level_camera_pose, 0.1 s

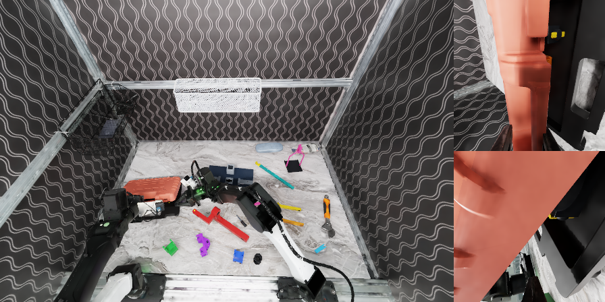R -242 805 394, -92 24 -31, 22 97 9, 0. L -373 730 370, -5 68 73, 4 73 -68, 29. Camera 870, -2 75 66, 100 3 0
R439701349408524469522597509000 L407683342495568573504573432029

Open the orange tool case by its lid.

R440703348408525468524597507000 L407679345495563578503578437029
